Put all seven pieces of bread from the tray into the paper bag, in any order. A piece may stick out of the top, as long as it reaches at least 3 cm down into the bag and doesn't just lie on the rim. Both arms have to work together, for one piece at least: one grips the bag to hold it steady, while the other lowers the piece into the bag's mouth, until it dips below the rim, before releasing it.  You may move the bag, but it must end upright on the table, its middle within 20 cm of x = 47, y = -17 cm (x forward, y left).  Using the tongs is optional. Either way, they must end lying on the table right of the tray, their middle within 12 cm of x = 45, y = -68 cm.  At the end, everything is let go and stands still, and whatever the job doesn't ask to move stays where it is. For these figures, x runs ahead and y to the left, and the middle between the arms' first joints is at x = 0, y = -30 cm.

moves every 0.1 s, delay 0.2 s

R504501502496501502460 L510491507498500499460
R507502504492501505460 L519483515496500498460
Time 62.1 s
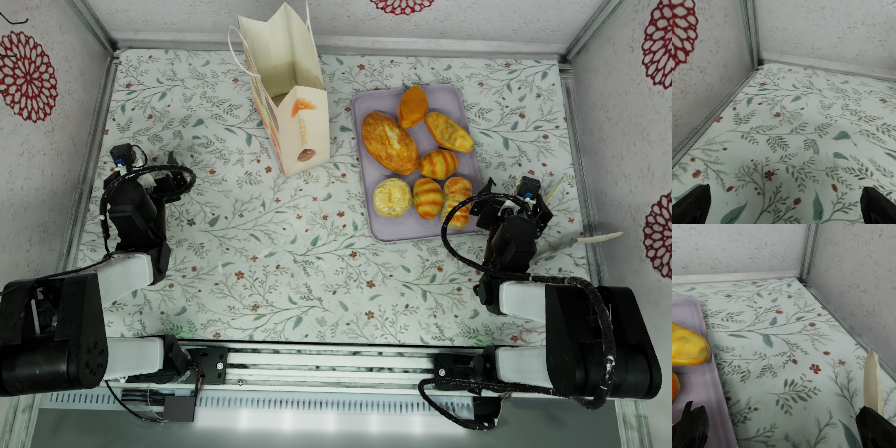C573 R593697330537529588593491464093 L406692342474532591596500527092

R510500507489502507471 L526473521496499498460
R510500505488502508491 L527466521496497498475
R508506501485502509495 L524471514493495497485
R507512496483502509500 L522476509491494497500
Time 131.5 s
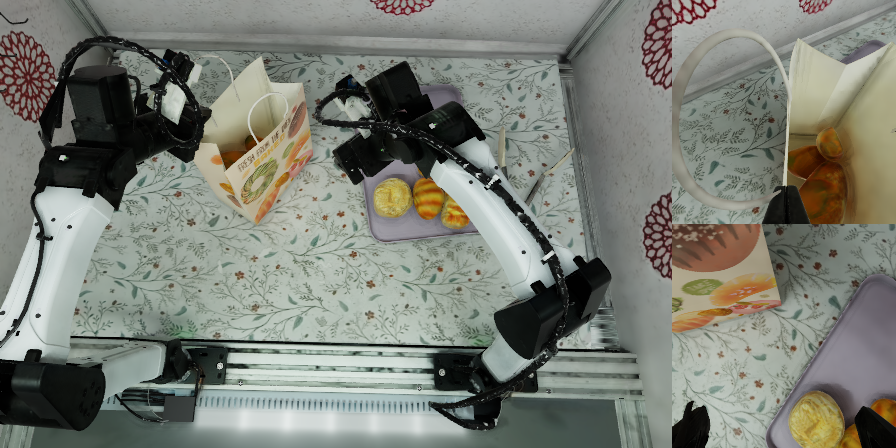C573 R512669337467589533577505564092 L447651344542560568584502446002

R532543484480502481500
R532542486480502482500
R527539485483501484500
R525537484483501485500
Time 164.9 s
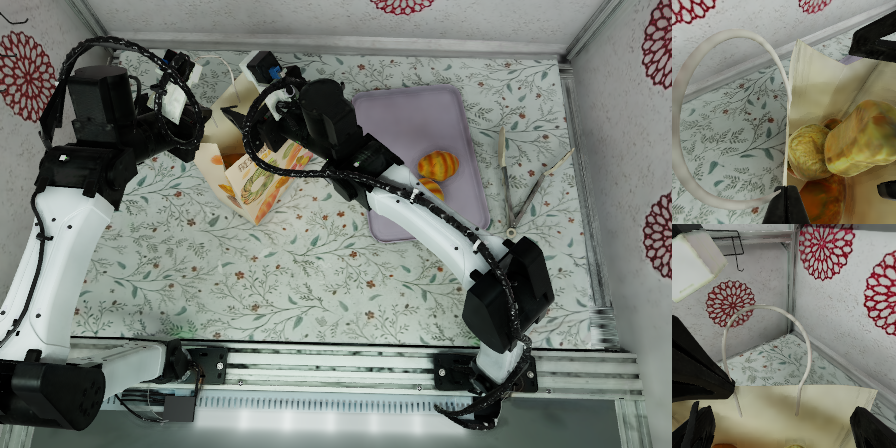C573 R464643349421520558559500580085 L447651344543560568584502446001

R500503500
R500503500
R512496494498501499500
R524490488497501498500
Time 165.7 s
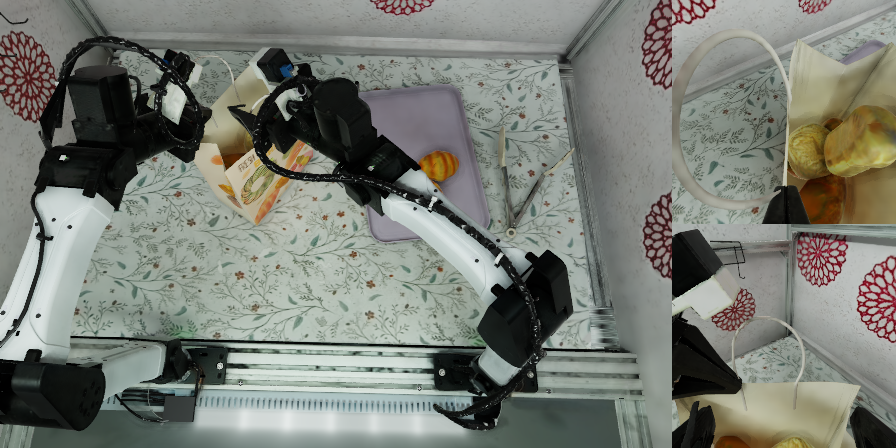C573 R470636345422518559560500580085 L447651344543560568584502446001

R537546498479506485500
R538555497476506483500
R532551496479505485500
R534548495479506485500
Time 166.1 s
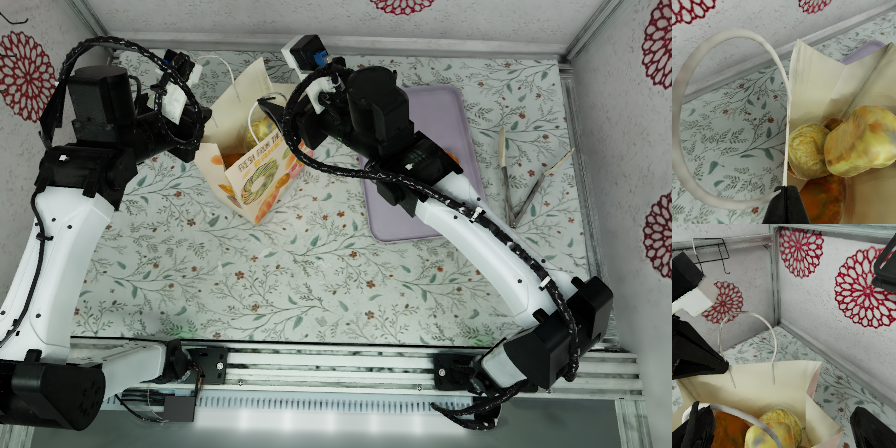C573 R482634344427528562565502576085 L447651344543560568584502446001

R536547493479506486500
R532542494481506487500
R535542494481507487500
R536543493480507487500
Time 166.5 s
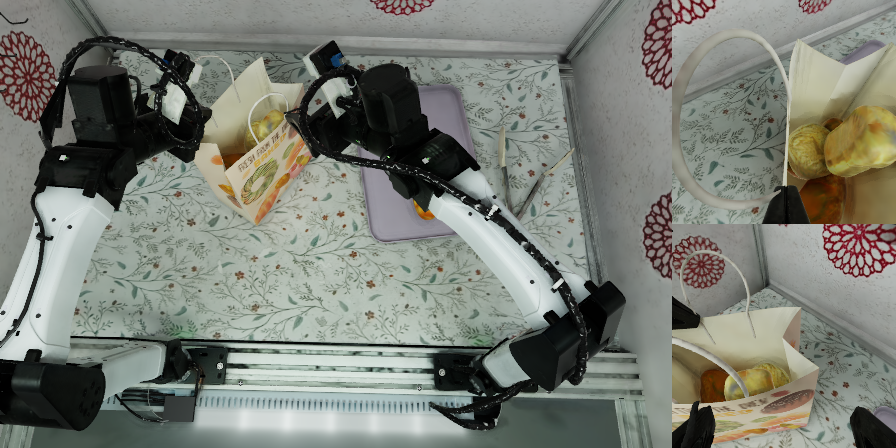C573 R491643344435546560570506571085 L447651344543560568584502446001

R532538493483507488500
R535538493482507488500
R536539492481507487500
R533535492483507488500
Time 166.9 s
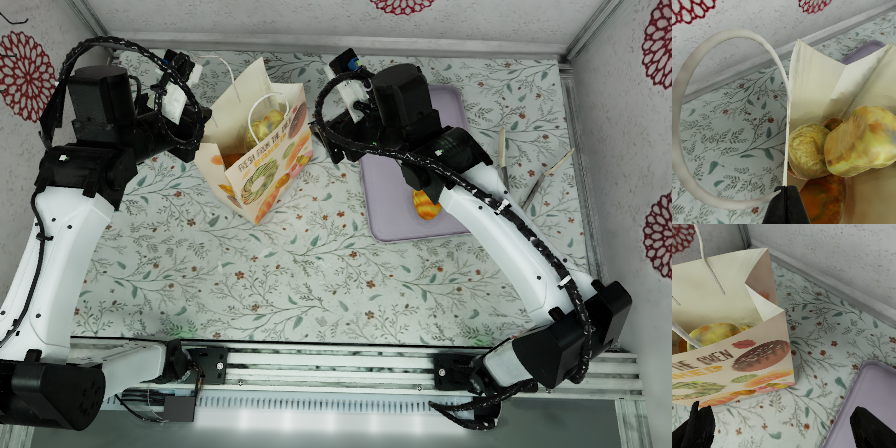C573 R501653343445562556576509565085 L447651344543560568584502446001

R535539492482507487500
R536545490480507486500
R533543491481506487500
R535547490480507486500
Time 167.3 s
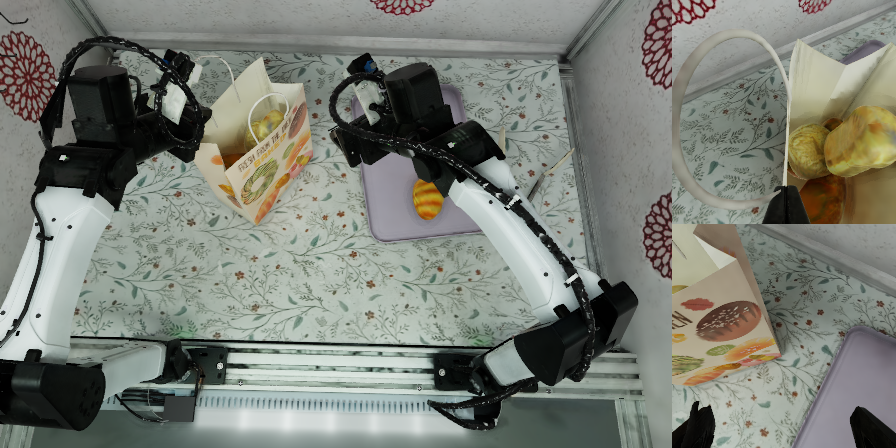C573 R511658342454572552581510558085 L447651344543560568584502446001

R536551489478507485500
R533549489479506486500
R536550488478506485500
R539550485477506484500
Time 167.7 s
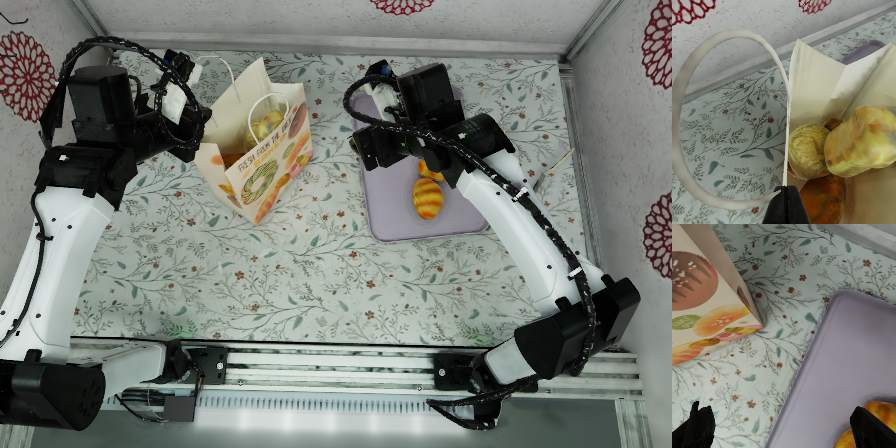C573 R519664342463580546585510552085 L447651344543560568584502446001

R535545485478505486500
R537546483477505485500
R539547480476505485500
R535543480478504486500
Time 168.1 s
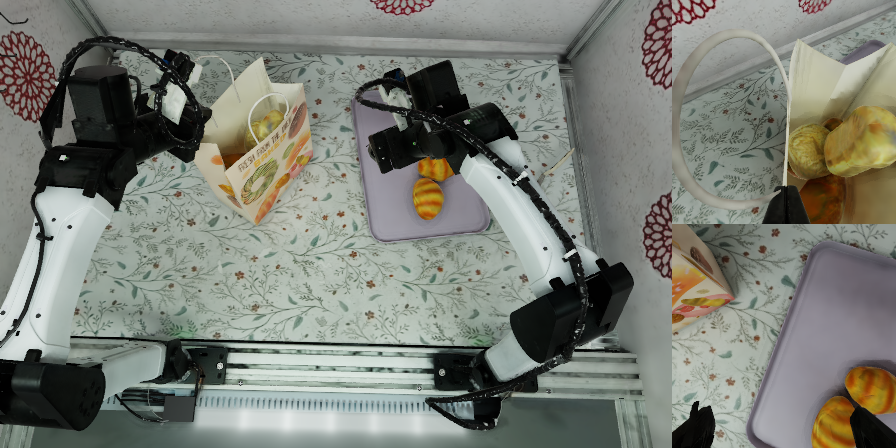C573 R529673341475590536590508544085 L447651344543560568584502446001

R538543478477505486500
R536541478477504486500
R535539478477504487500
R527533479480502489500
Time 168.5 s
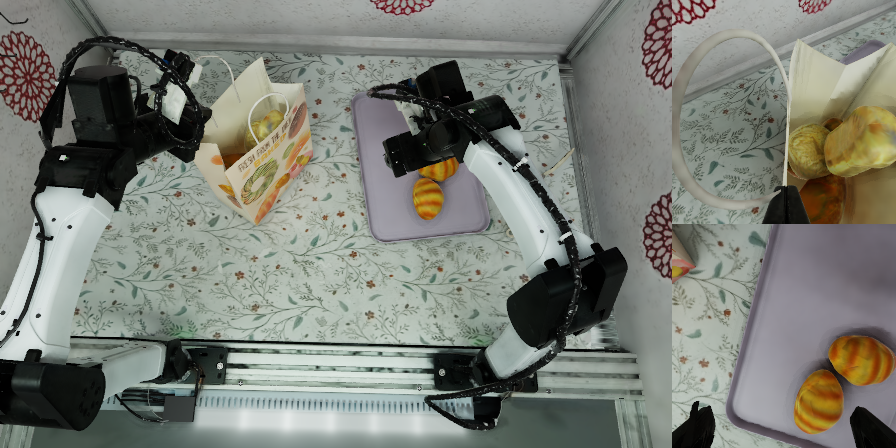C573 R538680339485596525593505537085 L447651344543560568584502446001

R524530477481502490500
R522527477482501491500
R522527478482502491500
R522527479482502492500
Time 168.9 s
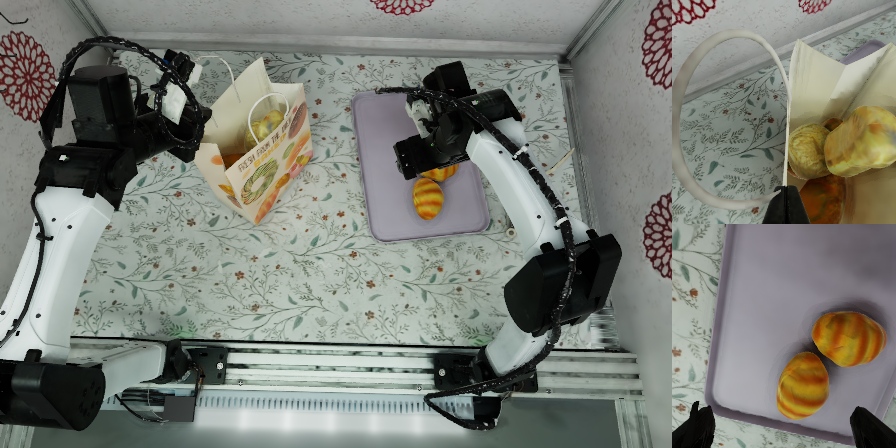C573 R543684338490598518594503534085 L447651344543560568584502446001

R519526479483501492500
R517525478484501493500
R516524478484500493500
R517524478484501493500
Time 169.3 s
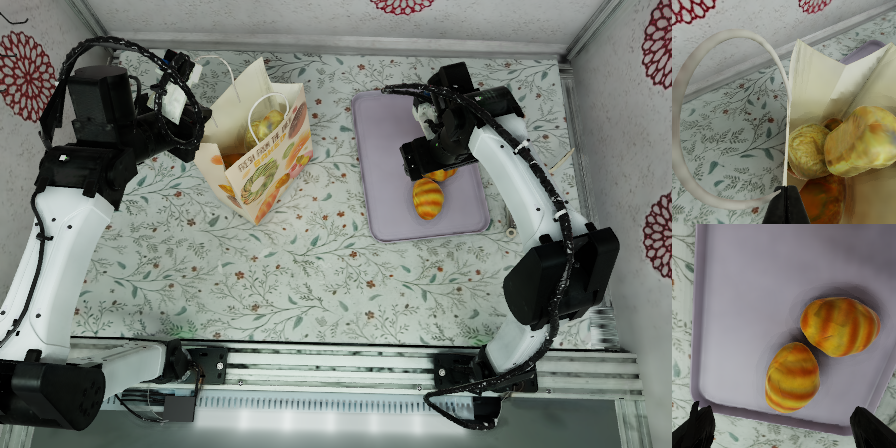C573 R547687337494599513595501531085 L447651344543560568584502446001

R517525478483501493500
R514523479484500494500
R512520479485500495500
R509518480486499495500
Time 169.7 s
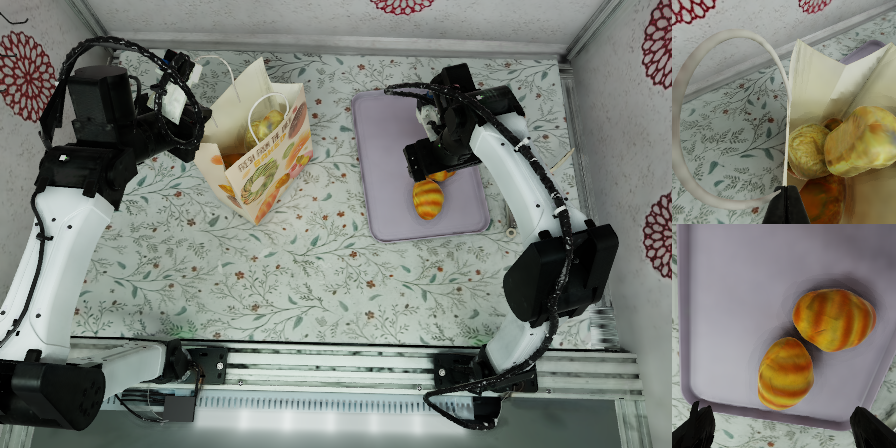C573 R550688337497599510596500529085 L447651344543560568584502446001

R509517480487499495500
R509517480487499495500
R508518480487499496500
R508516481488500496500
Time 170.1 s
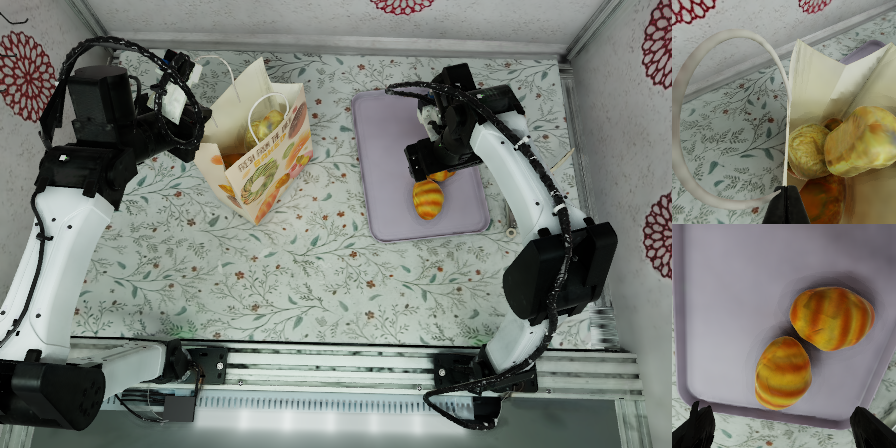C573 R550689337497600509596500530085 L447651344543560568584502446001

R506511484491500497500
R505506488494500498500
R503503491496500499500
R502503494
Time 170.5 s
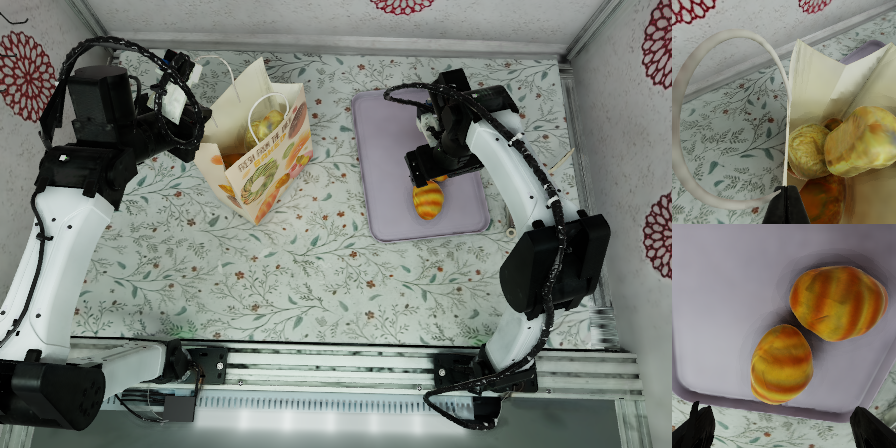C573 R552692333500600501595500530085 L447651344543560568584502446001

R501502497
hold
hold
hold
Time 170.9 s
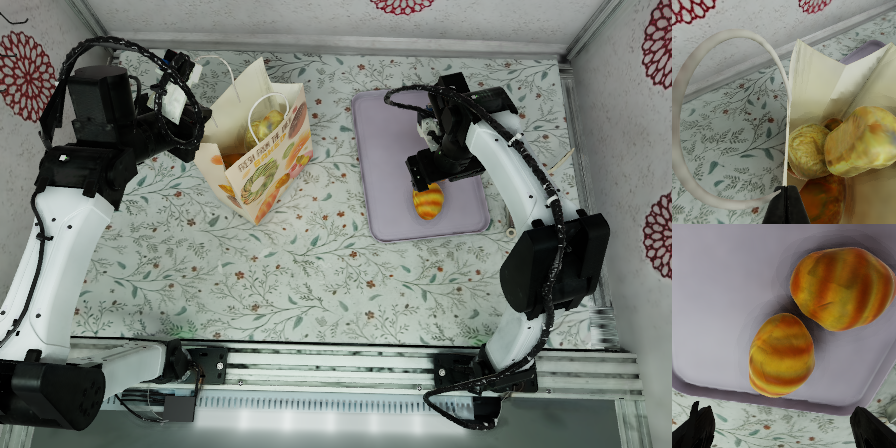C573 R552693332501600498595500530085 L447651344543560568584502446001

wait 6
R499499501
R498514501501501500500
R498529501500502500500
R497538501500503500500
R496528505502503501500
R495526508503503501500
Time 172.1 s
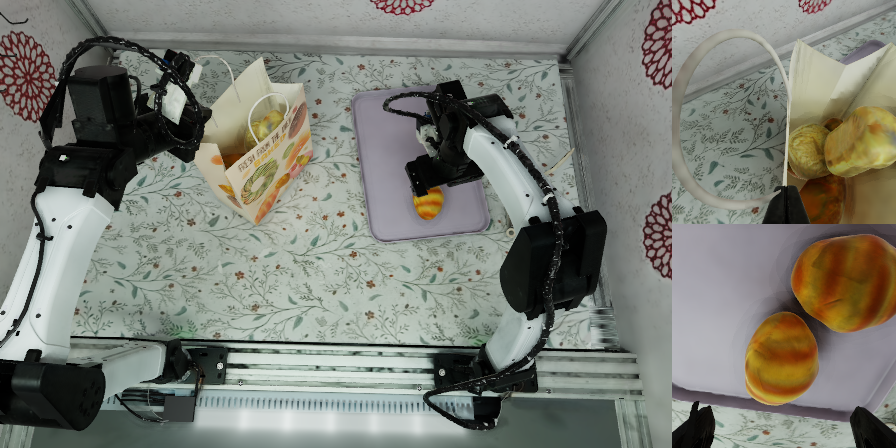C573 R553700330501600496595500530085 L447651344543560568584502446002

R496523508503503501500
R496523507503502501500
R497522505
R496518505
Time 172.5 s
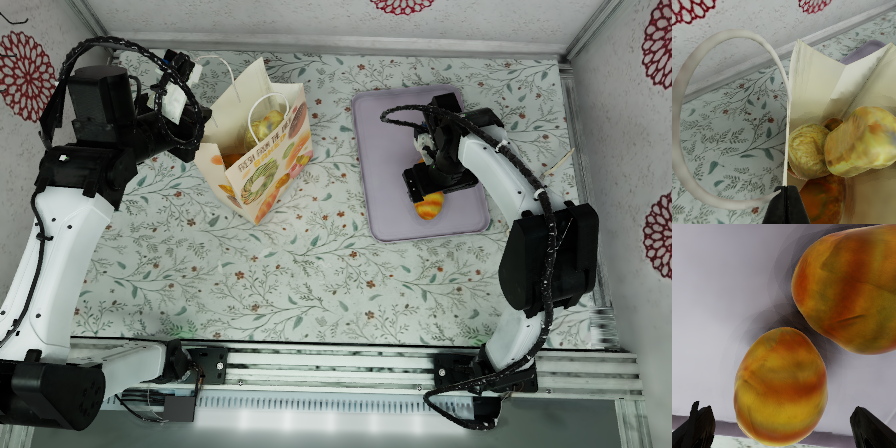C573 R553707330501600497596500529085 L447651344543560568584502446002

R496515505
R497513505
R497513504
R498513503
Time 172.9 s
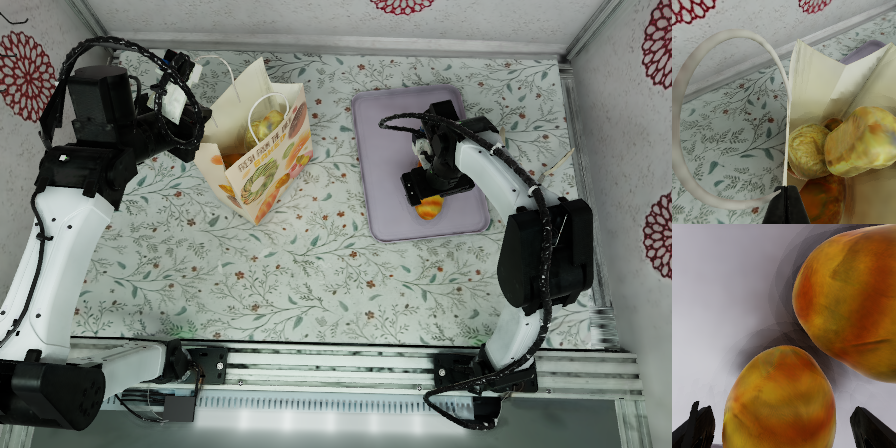C573 R552711331500600499596500529085 L447651344543560568584502446002

R497513502
R498510501
R498508501
R498505501
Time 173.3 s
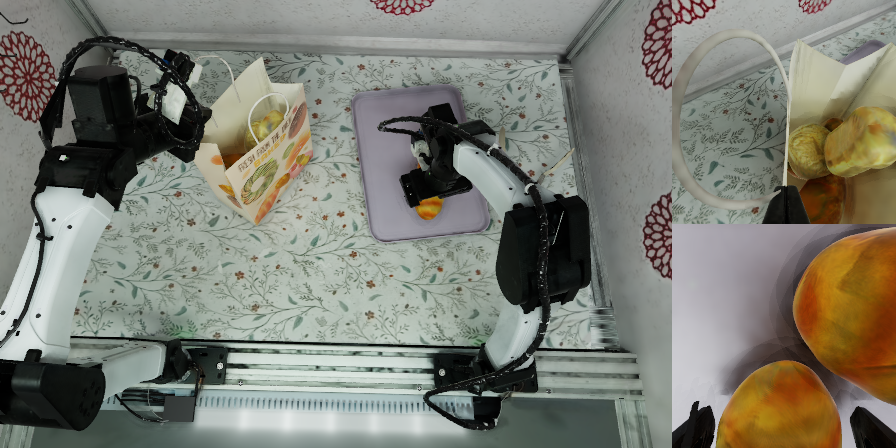C573 R552714331500600499596500529085 L447651344543560568584502446002

R498505501
R498504500
R498504500
R498504500
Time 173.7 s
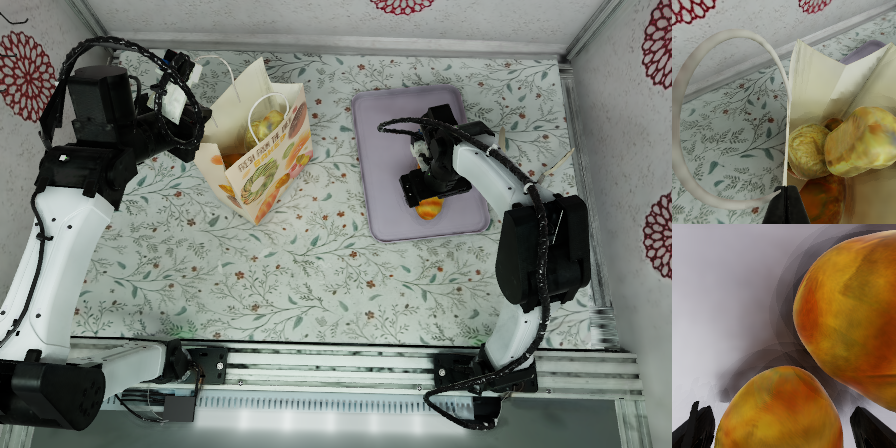C573 R552714332500600500596500528085 L447651344543560568584502446002

R499503500
hold
hold
hold
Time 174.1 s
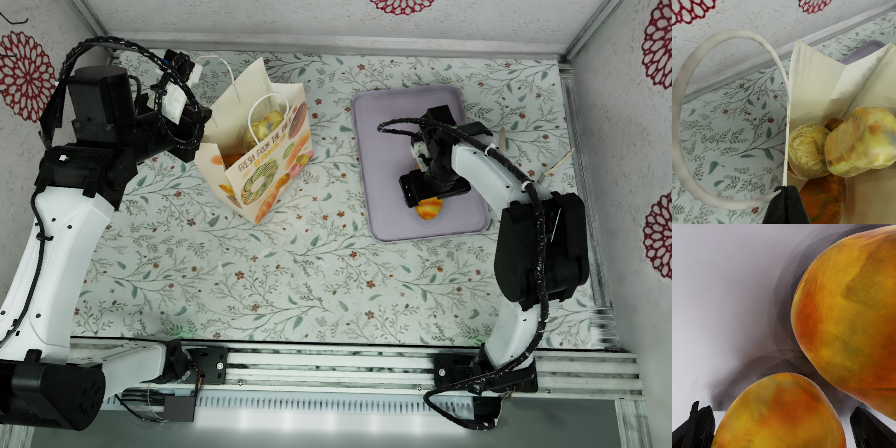C573 R552715332500600499596500527085 L447651344543560568584502446002

R499499500500500500495
R499499500500500500495
R499499500500500500490
R499499500500500500490
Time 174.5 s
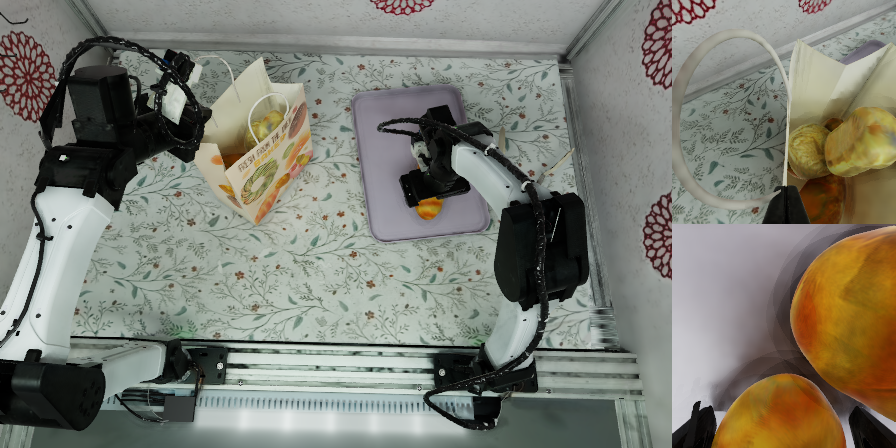C573 R552715332500600499596500526081 L447651344543560568584502446002

R500499500500500500490
R500499500500500500490
R500499500500500500490
R500499500500500500490
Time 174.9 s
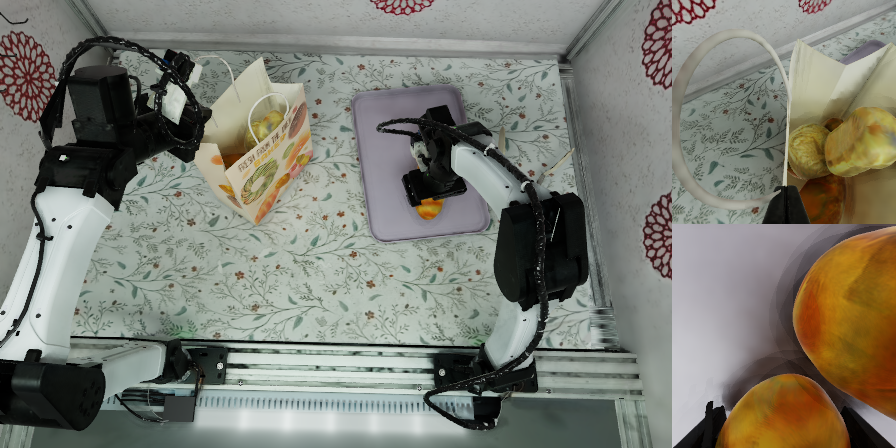C573 R552715332500600499596500527066 L447651344543560568584502446002

R500499500500500500490
R500499500500500500490
R500499500500500500495
R500499500500500500495
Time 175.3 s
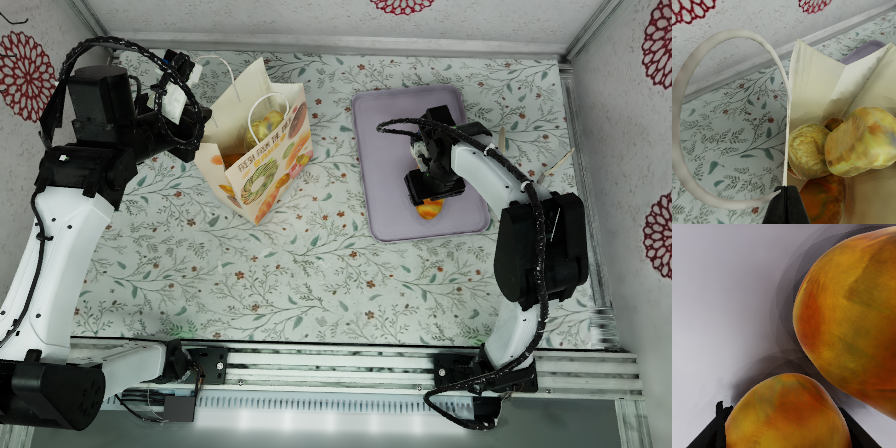C573 R552715332500600499596500527059 L447651344543560568584502446002

R500499500500500500495
R500499500500500500505
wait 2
R498477500
R497455501
R480442502506500501500
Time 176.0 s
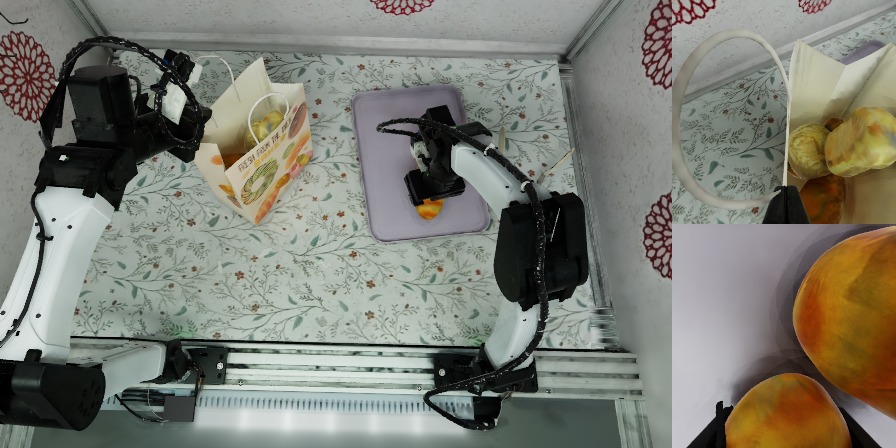C573 R552715331500600498596500526059 L447651344543560568584502446002

R465438499511500503500
R454441492515500504500
R450444492517501505500
R451445496519503506500
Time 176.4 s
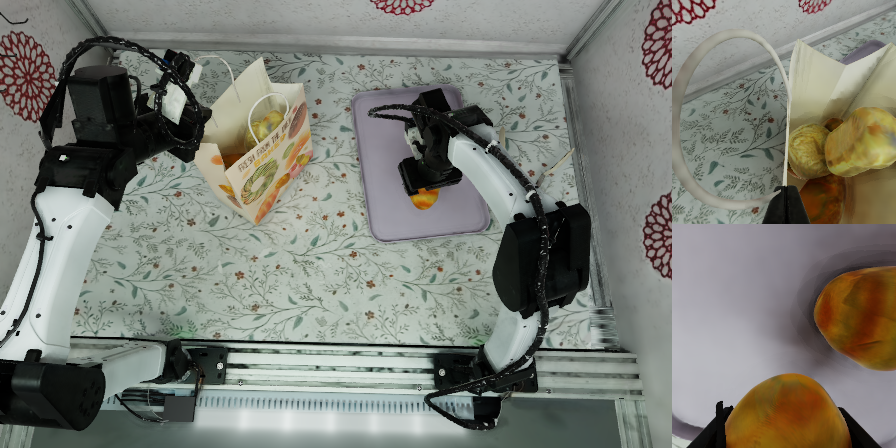C573 R544702333499600504596500528059 L447651344543560568584502446002

R453445499520504507500
R453443500522504508500
R453441501523504509500
R452438502525504511500
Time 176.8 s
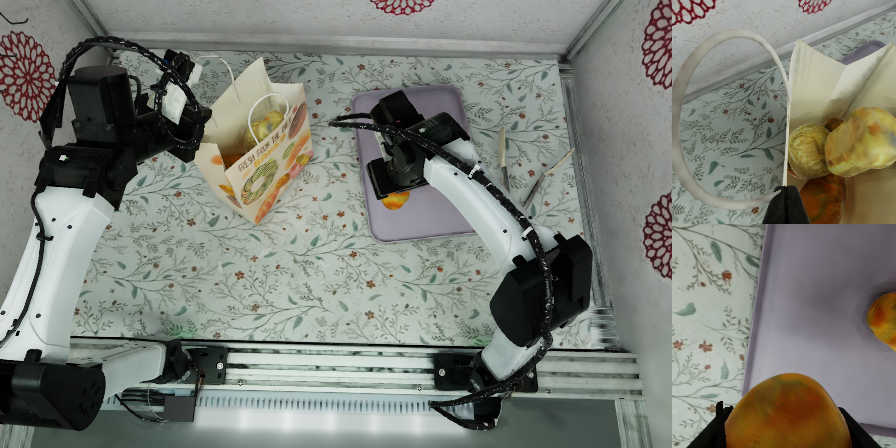C573 R525686328494598520595499531059 L447651344543560568584502446002

R451436505526503513500
R450435506527501515500
R449433507528500517500
R449430509528499518500
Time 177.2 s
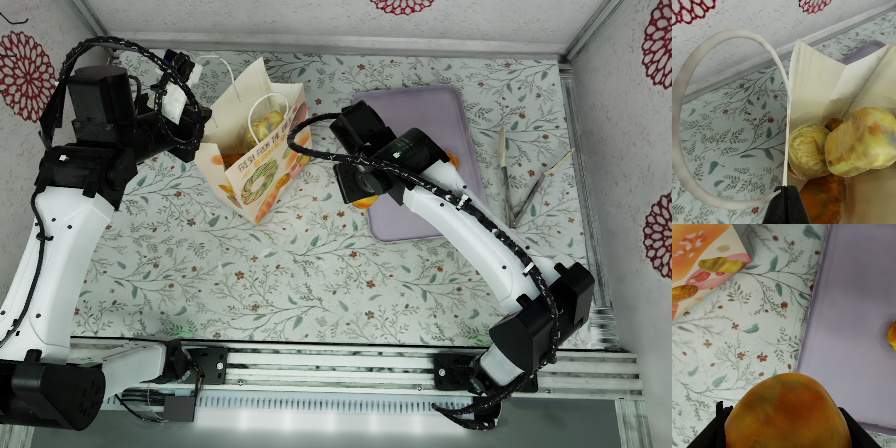C573 R509673325487592537594500533059 L447651344543560568584502446002

R449426510528497520500
R465438512523499517500
R468435513523498517500
R467428512523496518500
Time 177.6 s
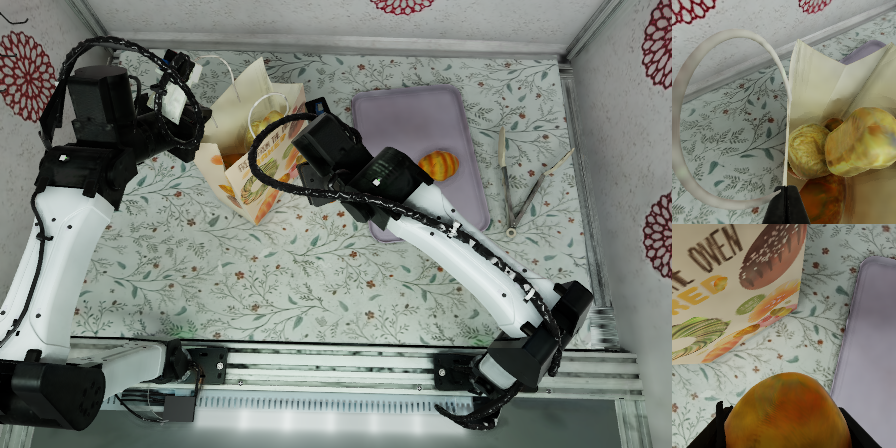C573 R493660324474581552592504539059 L447651344543560568584502446002

R473434512521497516500
R469430513522493517500
R468432513523491516500
R462431517524487516500
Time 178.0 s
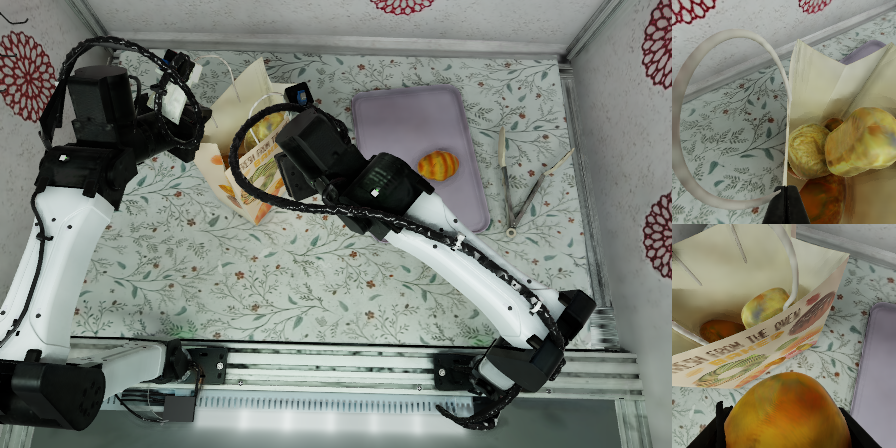C573 R486648325464571560590508544059 L447651344543560568584502446002

R454434520525484517500
R448450523524481516500
R446465524522479515500
R447474524522478514500
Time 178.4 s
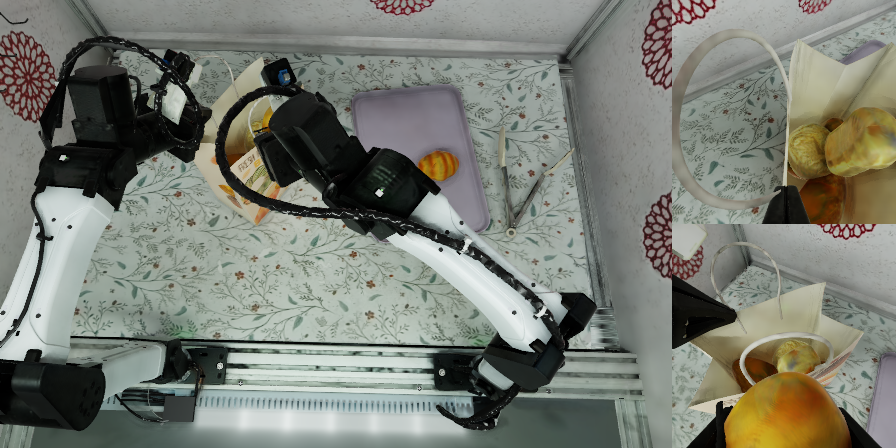C573 R476635329450556566582508556059 L447651344543560568584502446002

R449474524523477516500
R457477522523480516500
R464482519522482516500
R475492512518487513500
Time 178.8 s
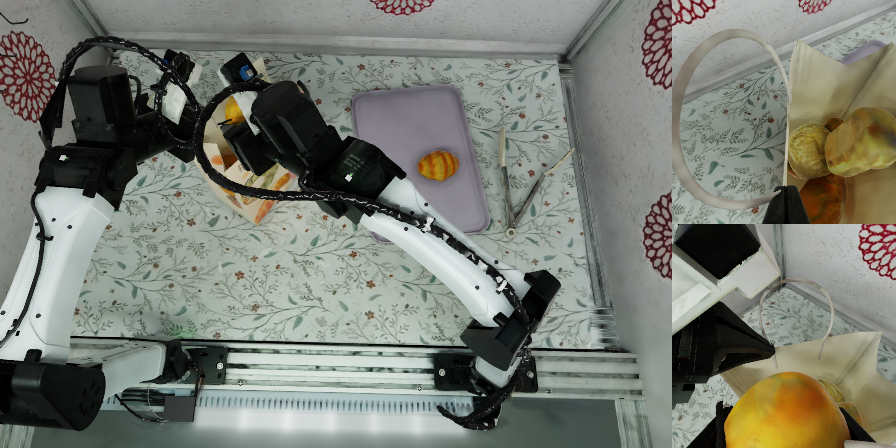C573 R462637335434545559569506573059 L447651344543560568584502446002

R483495509514491511500
R490489507512495510500
R493484507512497510500
R495483508511498510500
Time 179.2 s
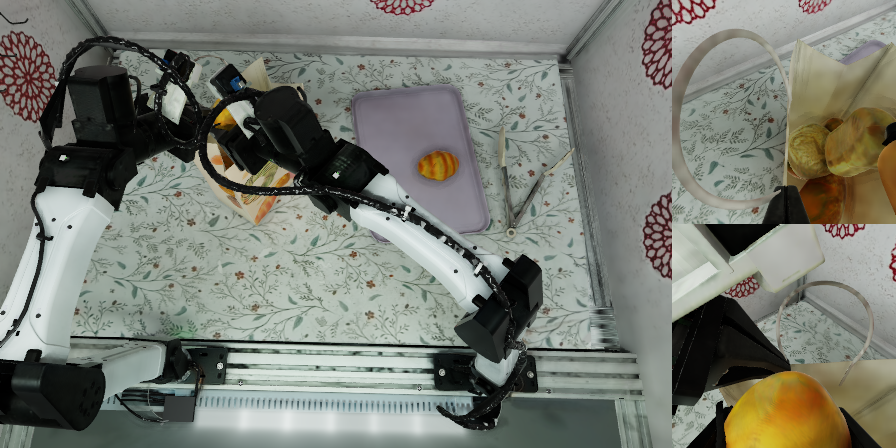C573 R457645337427540554561503579059 L447651344543560568584502446002

R496485507510499509500
R497482507510499509500
R497480507510499509500
R498481506509499509500
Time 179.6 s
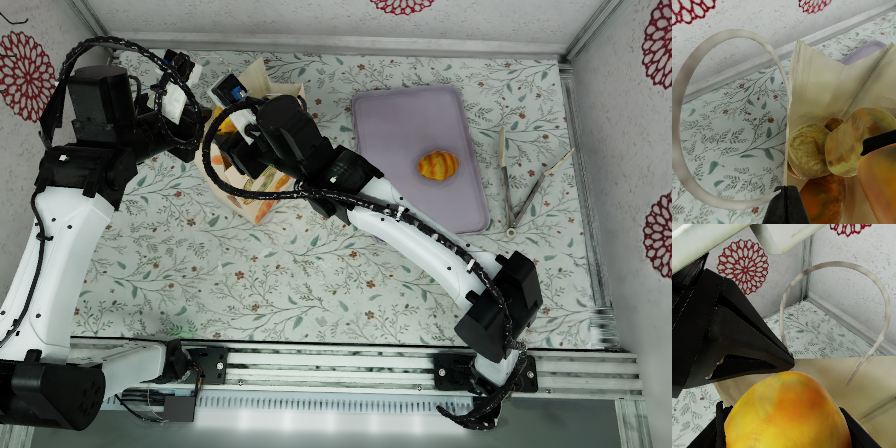C573 R456648337426539554560503580059 L447651344543560568584502446002

R499483506508500508500
R499486505507500508500
R500487505506500507500
R501487504506500506500
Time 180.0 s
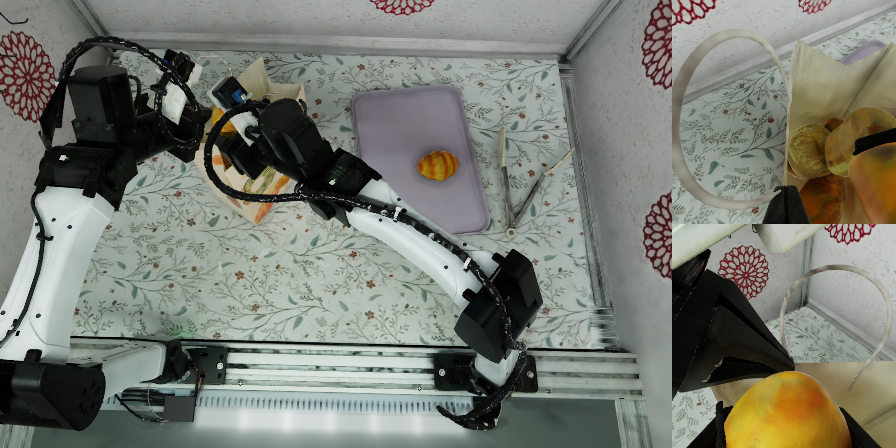C573 R456648338424535555559501580059 L447651344543560568584502446002

R502488503505500505500
R502488503504500504500
R502488503504500504500
R502488503504500504500
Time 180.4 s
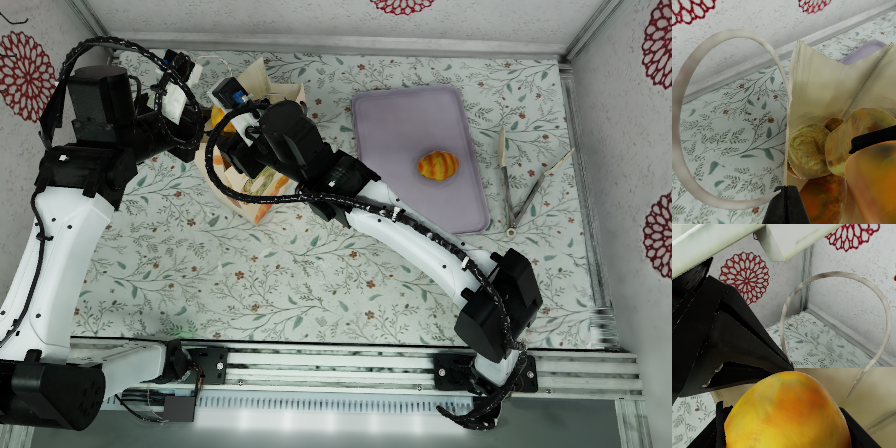C573 R455648338424533556559501581059 L447651344543560568584502446002

R502488503504500504500
R503489502503500503500
R503490501502500502500
R502491500
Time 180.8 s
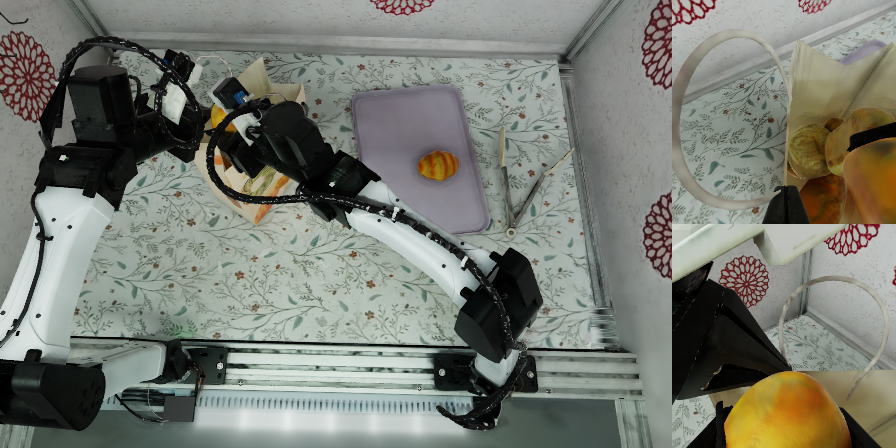C573 R455648339423531556559501581059 L447651344543560568584502446002

R501491500
R500491499
R500491499
R500491499
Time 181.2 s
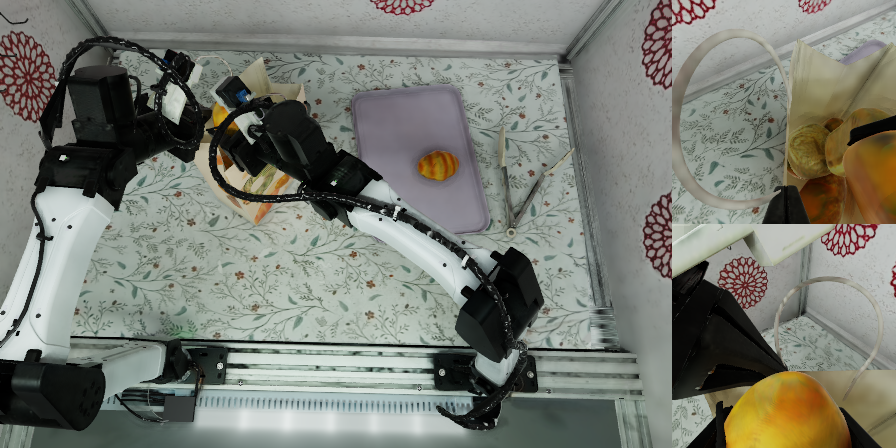C573 R456648339423530556559501580059 L447651344543560568584502446002

R500492499
R500493499
R500494499
R499496500
R499498500
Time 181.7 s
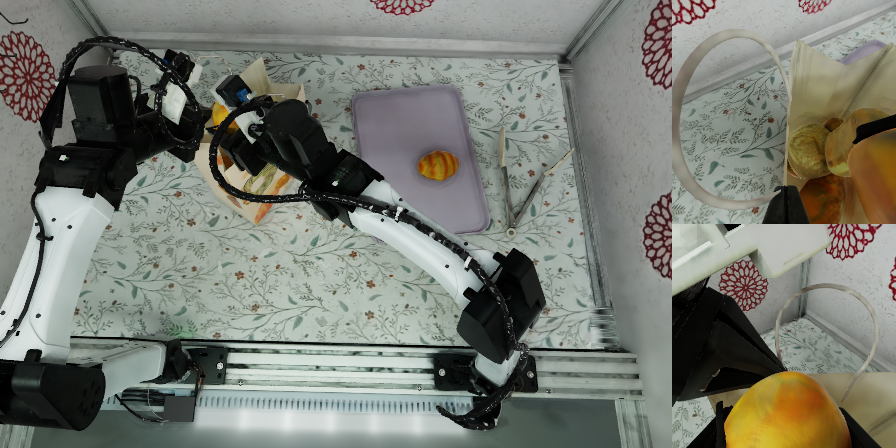C573 R456646339423529557559500580059 L447651344543560568584502446002

R499498500
R499498500
R499498500
R499498500
R499498500
R499498500
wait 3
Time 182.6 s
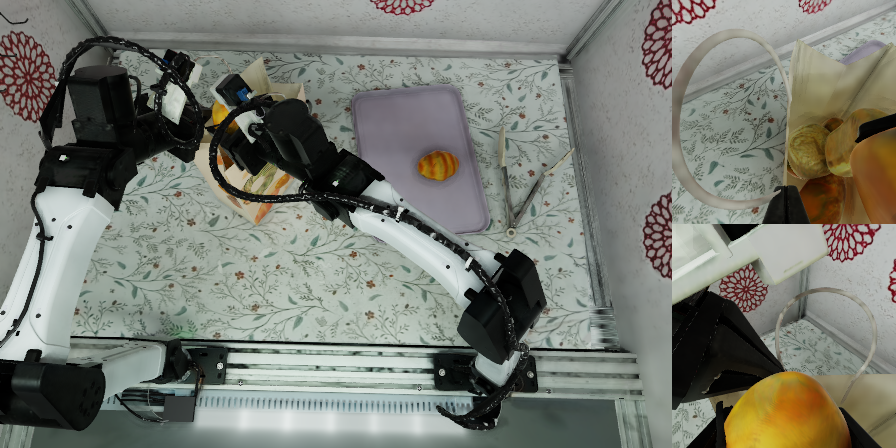C573 R456645339423529557559500581059 L447651344543560568584502446002

hold
hold
R500501500500500500534
R500501500500500500534
R500501501500500500519
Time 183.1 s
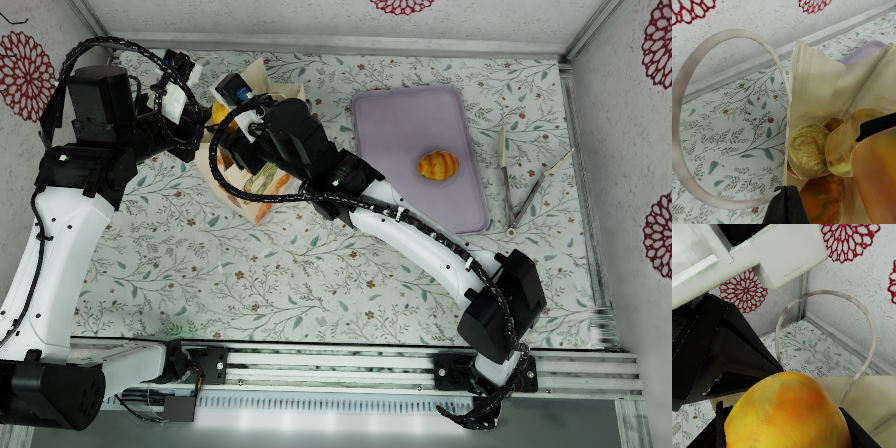C573 R456645339423529557559500581066 L447651344543560568584502446001

hold
hold
hold
hold
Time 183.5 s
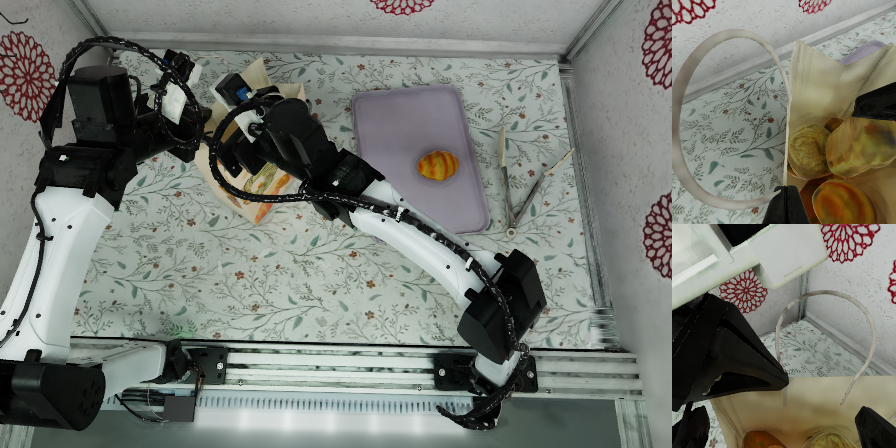C573 R456645339423529557559500581092 L447651344543560568584502446001

hold
R516492499500500498500
R532482498500500497500
R542484509499499494500
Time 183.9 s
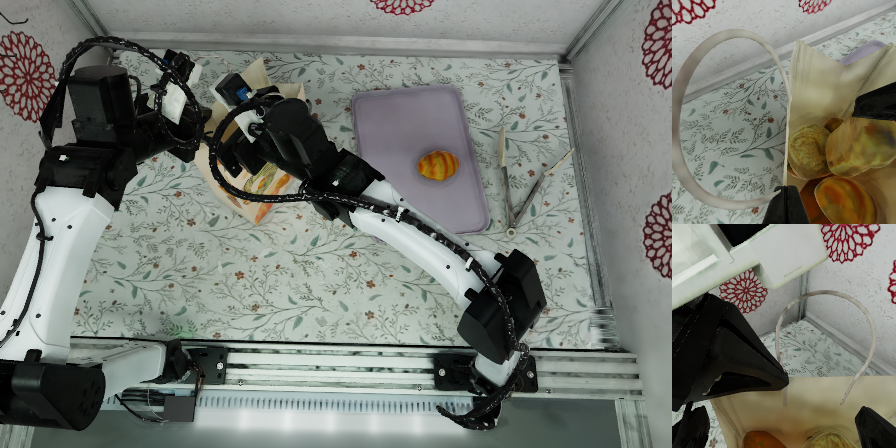C573 R456645339423529557559500581092 L447651344543560568584502446001

R544492518498499491500
R539509526496498487500
R523522517494497488500
R521527514492496487500
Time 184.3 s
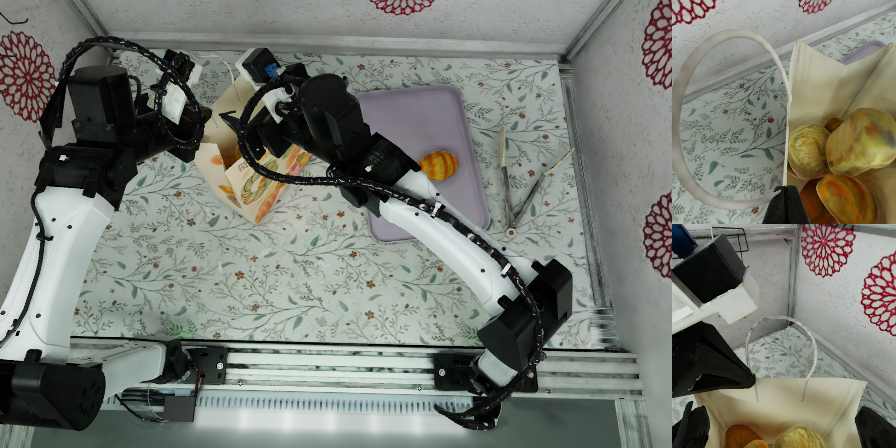C573 R470634345425528560561496579092 L447651344543560568584502446001

R523532515491496486500
R529531520490496485500
R524531516491497487500
R528529509490498487500
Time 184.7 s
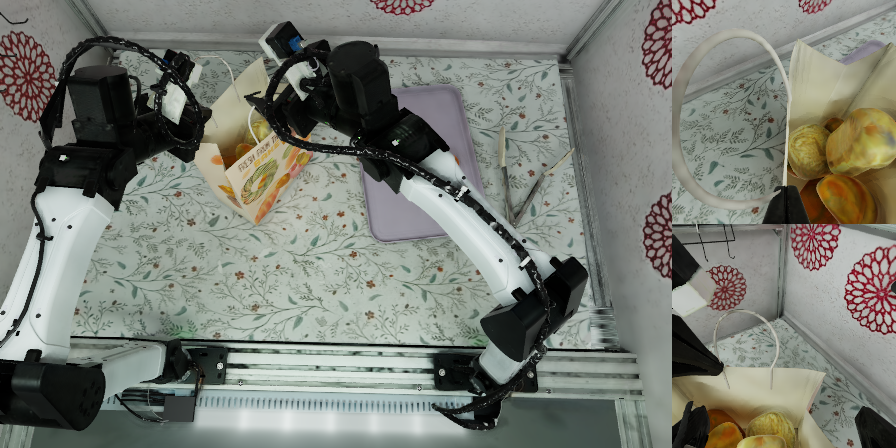C573 R477632349425533558559493580092 L447651344543560568584502446001

R530527500489498485500
R535520497489498485500
R541520492489499482500
R546527488487500480500
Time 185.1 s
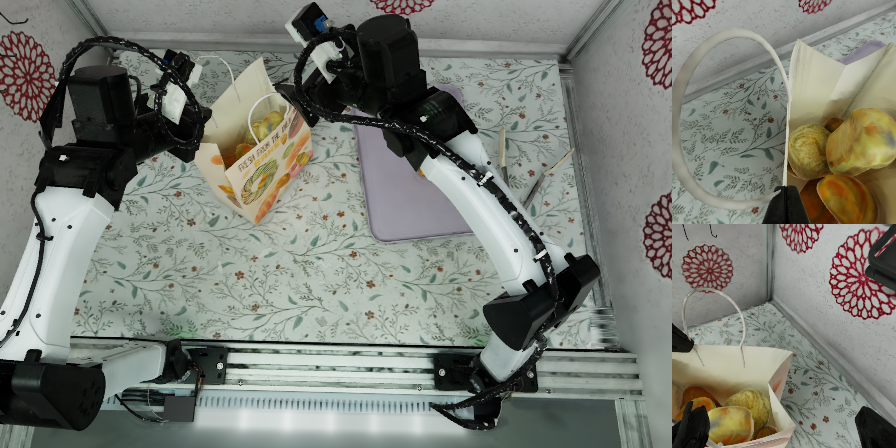C573 R488631353429542557559490580092 L447651344543560568584502446001

R540532483486500480500
R537539483486499480500
R536543487486498480500
R538546492487498480500
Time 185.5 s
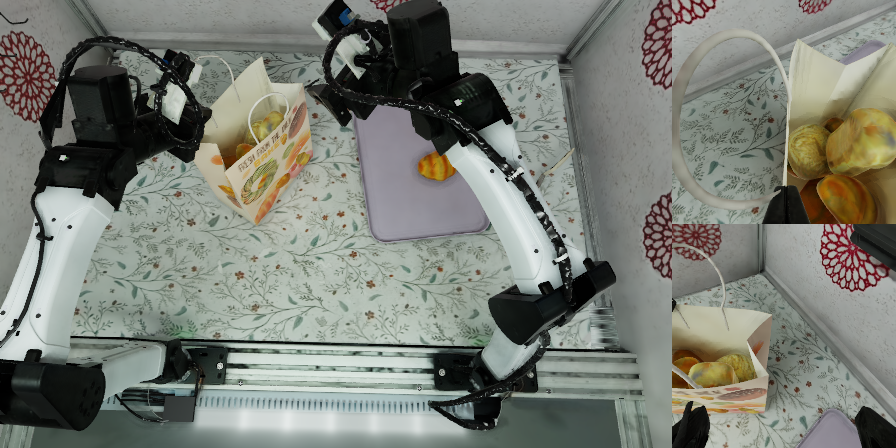C573 R499634353436554555558488580092 L447651344543560568584502446001

R538549495486498481500
R536556498485498481500
R534562499483497481500
R524555498485498485500
